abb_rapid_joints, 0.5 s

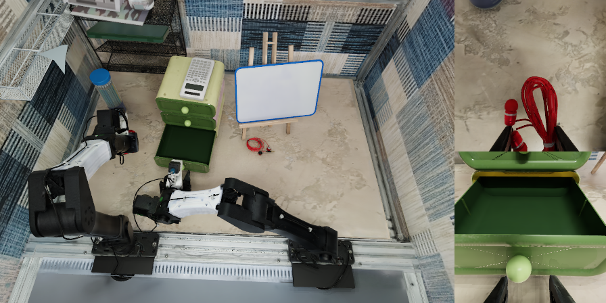R joints 80 146 108 -43 70 80, 238 153 43, 93 -10 -35, -11 -99 0, 39. L joints 7 80 42 -18 0 0, 336 349 72, 53 7 -84, 13 -99 0, 35. Camera -144 -7 907, 48 1 -88, 3 -100 1
T_ROB_R: MoveAbsJ [79.7,145.5,108.3,-42.6,70.1,79.8], vmax, fine, tool0;
T_ROB_R: g_MoveTo 39.4;
T_ROB_L: MoveAbsJ [7.4,79.7,41.6,-17.8,0.0,0.2], vmax, fine, tool0;
T_ROB_L: g_MoveTo 34.5;

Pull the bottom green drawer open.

T_ROB_R: MoveAbsJ [79.7,145.3,108.1,-42.5,70.8,79.2], vmax, fine, tool0;
T_ROB_R: g_MoveTo 39.7;
T_ROB_L: g_MoveTo 29.8;
